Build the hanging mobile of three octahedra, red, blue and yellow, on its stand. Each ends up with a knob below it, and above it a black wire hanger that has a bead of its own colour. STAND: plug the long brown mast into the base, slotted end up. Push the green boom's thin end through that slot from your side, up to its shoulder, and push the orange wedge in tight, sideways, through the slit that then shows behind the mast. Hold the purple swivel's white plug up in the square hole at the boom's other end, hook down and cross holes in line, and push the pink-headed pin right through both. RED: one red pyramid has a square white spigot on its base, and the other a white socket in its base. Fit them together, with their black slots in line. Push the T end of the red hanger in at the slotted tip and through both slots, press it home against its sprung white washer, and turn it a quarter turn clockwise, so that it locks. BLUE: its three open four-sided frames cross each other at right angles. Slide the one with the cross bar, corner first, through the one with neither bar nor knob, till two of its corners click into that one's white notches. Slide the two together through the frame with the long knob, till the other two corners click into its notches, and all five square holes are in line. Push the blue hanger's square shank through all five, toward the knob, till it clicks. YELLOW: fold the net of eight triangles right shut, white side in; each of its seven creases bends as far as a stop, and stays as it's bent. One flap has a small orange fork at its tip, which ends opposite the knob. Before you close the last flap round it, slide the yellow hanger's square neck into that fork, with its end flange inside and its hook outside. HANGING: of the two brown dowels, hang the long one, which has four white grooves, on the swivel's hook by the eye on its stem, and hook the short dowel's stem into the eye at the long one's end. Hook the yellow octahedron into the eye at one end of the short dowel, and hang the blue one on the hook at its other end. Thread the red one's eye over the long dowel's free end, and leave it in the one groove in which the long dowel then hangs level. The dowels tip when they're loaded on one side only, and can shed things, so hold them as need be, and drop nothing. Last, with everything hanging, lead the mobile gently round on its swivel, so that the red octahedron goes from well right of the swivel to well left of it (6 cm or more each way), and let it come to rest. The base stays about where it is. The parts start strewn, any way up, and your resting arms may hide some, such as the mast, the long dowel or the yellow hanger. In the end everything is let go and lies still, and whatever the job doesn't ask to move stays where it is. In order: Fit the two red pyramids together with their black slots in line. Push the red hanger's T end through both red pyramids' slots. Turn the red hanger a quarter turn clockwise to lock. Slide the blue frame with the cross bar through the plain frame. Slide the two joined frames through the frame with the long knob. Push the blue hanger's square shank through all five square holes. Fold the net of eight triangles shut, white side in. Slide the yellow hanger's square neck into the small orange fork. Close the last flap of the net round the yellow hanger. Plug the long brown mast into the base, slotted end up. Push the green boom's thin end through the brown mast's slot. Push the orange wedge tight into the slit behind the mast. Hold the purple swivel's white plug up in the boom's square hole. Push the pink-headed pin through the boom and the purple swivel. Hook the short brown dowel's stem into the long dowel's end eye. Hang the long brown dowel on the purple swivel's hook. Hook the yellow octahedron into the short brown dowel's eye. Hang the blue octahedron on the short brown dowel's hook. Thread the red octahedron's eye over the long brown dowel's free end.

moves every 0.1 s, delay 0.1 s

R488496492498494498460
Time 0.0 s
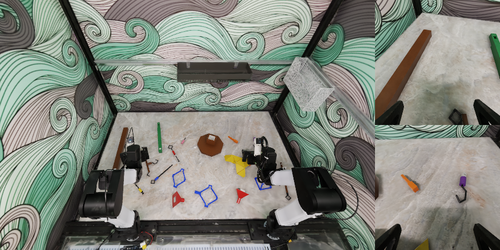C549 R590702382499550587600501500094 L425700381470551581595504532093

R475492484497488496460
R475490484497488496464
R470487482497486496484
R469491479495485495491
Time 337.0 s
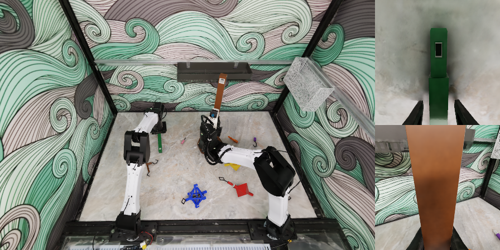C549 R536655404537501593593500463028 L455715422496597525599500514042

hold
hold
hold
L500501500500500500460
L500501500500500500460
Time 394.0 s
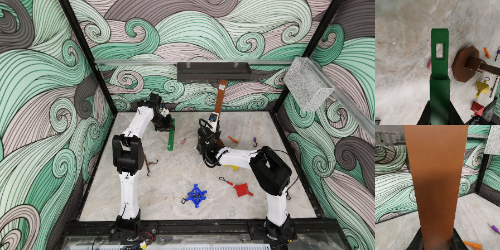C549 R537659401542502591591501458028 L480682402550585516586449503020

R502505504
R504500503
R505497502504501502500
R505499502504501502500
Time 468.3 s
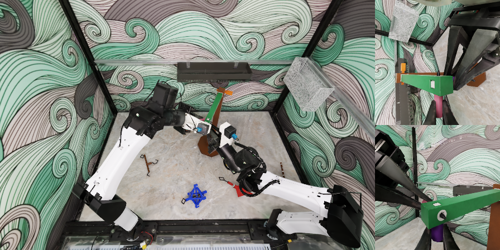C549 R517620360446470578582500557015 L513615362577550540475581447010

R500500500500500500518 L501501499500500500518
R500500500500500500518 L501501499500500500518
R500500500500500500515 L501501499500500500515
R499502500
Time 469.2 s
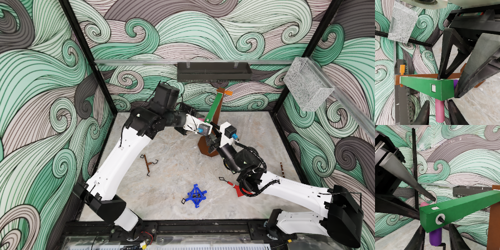C549 R518620360446469578582500557031 L514615361577550540474581447026

hold
L499498500
R499502500 L499497500
R499502500 L500497500
R500502501 L500497500
R500502501 L499497500
L500497500
L500498500
L499498500
L499498500
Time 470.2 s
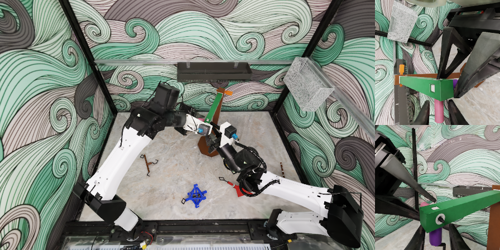C549 R518620360446469578582500557031 L514616361577551540474581447026

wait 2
R504503495 L495497498500500500506
R507504489 L492496497500500500506
R512508483 L488493494
R515510478 L486491490
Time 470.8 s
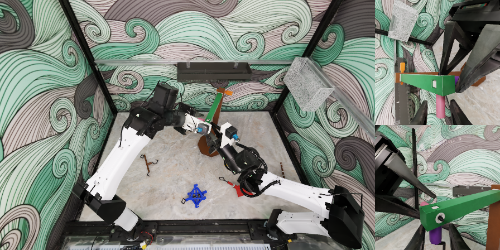C549 R519620358446469578582500557031 L512615362576550541475581447031

R514512480 L485489486
R512513483 L485488484499503500500
R507513490 L487490483499504501500
R504512494 L489493484498504501500
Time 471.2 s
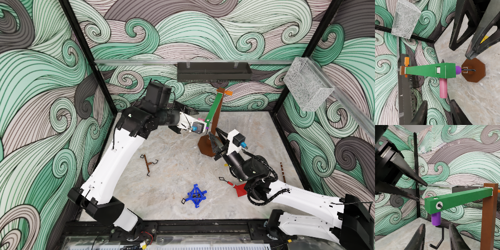C549 R523620352446467577582501557031 L507612361576549543477582447031

R502510498 L493497486498504501500
R500510499 L496500488498504501500
R504515502495501497500 L498501490498504501500
R509521505492502495500 L499501492498504501500
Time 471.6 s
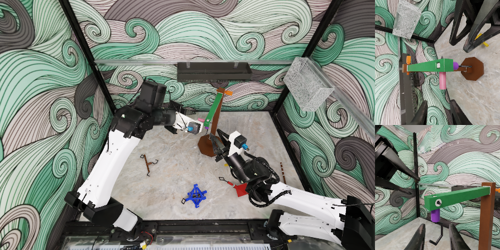C549 R524621351446467578582501557031 L505610359576550543476582447031

R515533510485503492500 L500501493498503501500
R519544515479504489500 L501501493498503500500
R521555518474504486500 L497509495496501501500
R520561519471504485500 L493515497495499503500
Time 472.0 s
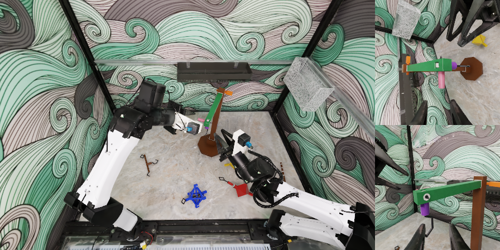C549 R529624353449476582584503554031 L504610358576550542476581447031

R519562518470503484500 L486526499491495505500
R519559516470503485500 L481536501489492506500
R520555514471502486500 L477543503487489508500
R521553512471502487500 L474545505486487508500
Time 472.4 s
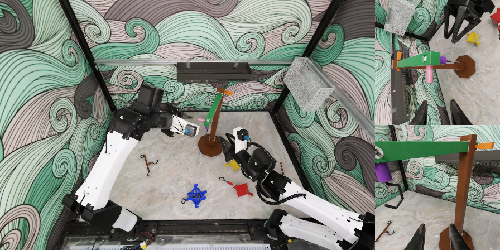C549 R537639360453504588588504547031 L501616358573555541475577441031

R522553510471502488500 L473544506486486509500
R521553510471502488500 L472545506486485509500
R522555509470503487500 L472546506486485509500
R522554508470503487500 L472546505485485509500
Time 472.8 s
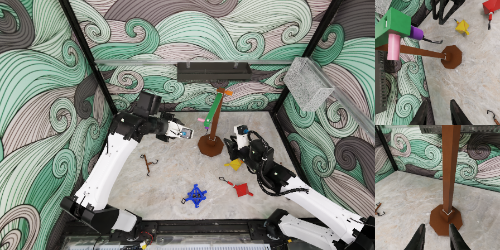C549 R545651365459530586591505541031 L493628360563565542478567429031

R523552507471503488500 L471546505485485509500
R524551505471503489500 L471546504485485509500
R525551504471503488500 L471548503485485510500
R525549504472503488500 L471547503485485510500
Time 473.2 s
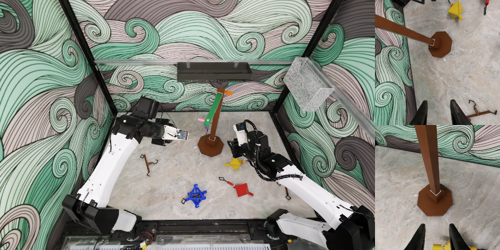C549 R552664370469555577594504534031 L485641362552575540483555418031

R525548503472502488500 L471546503486485510500
R526547502472502488500 L470547503485485510500
R530544497472503489500 L470550503484485510500
R534542491471504490500 L471551504484485510500
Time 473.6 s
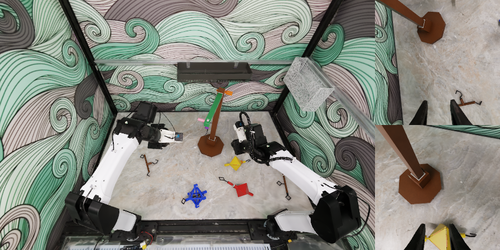C549 R560676375481575563596502528031 L477652363542583537491545411031

R526530486478503493500 L479540502487489508500
R529525479479503495500 L481536502488490508500
R532521473480504496500 L481534502489491508500
R537520473479505497500 L480536501488490508500
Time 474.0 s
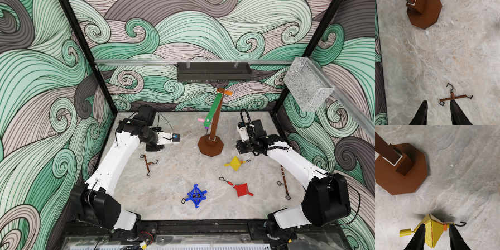C549 R569683375489586550598500522031 L472661364533589533499535406031

R540521470478506497500 L478540500487490508500
R539522468476506498500 L478540500488490508500
R537521467476506498500 L478538500488490508500
R537521466476506498500 L479538501488490508500
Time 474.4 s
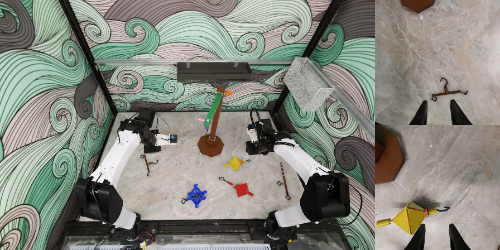C549 R583687371495592538599500513031 L466669365526593527505527404031

R537520464476505499500 L479538501488490508500
R536519463476505499500 L478538499488490508500
R536518463476505499500 L478539498487490508500
R535518463475505499500 L477539498487490508500
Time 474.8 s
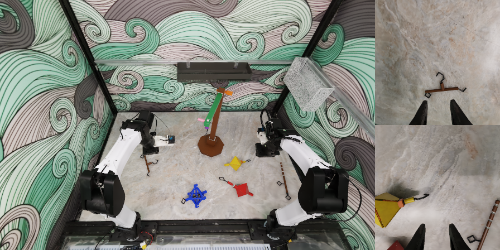C549 R596690367500597524600499503031 L461677367519596521513519403031

R535517463475506499500 L478538497487490508500
R536517461475506500500 L478538496487490509500
R536516460475506500500 L478538495487490509500
R534514460475506500500 L478537495487491508500
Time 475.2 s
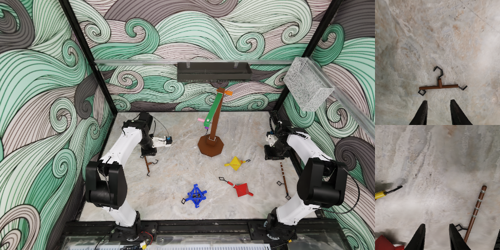C549 R608695362502600509600498495031 L456686368513598515521512403031

R531513461475505500500 L478536493487491508500
R526511462476504501500 L480533493487492508500
R522510463478504502500 L483529491488493507500
R517508465479503502500 L485526491489494506500
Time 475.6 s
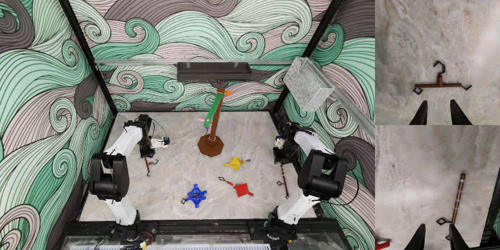C549 R620698357505600495599495487031 L451693370507599508528506404031

R511506467481502502500 L487521491491495506500
R503504471484501503500 L490517490492497505500
R501503471485501503500 L491516489492497505500
R501503472485501504500 L491516489491497504500
